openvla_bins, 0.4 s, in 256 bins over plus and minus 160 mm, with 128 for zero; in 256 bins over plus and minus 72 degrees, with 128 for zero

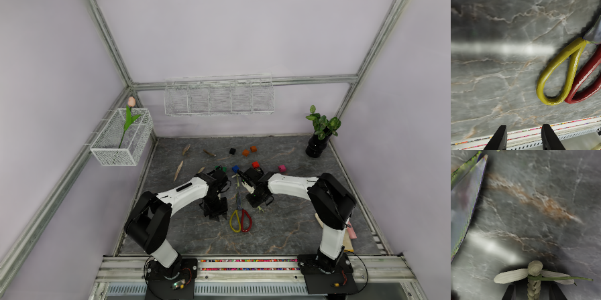R 147 255 917, -6 53 85, 84 -44 33, 30. L -15 301 816, 31 78 54, 95 -30 -11, 31. Camera 880, -4 -66 -75

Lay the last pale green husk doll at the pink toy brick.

128 129 128 128 128 128 59 128 128 128 128 128 128 85
